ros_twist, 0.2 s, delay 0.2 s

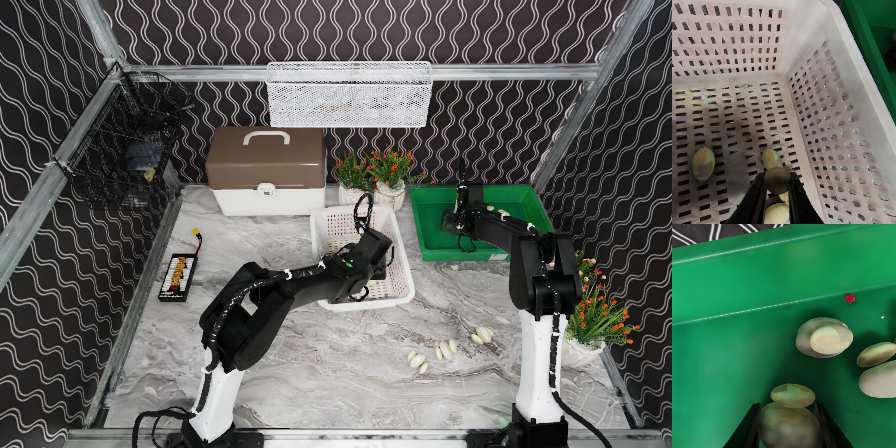R 581 -284 24, 65 -6 -76, -16 -98 -6, 39. L 420 -26 71, 68 -24 -69, -13 -97 21, 17. Camera -124 56 884, 63 0 -78, 0 -100 0

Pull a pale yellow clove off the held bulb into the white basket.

right_twist: {linear: {x: 0.000, y: 0.000, z: 0.000}, angular: {x: 0.00, y: 0.00, z: 0.00}}
right_gripper: {position: 0.034}
left_twist: {linear: {x: 0.000, y: 0.000, z: 0.000}, angular: {x: 0.00, y: 0.00, z: 0.00}}
left_gripper: {position: 0.014}
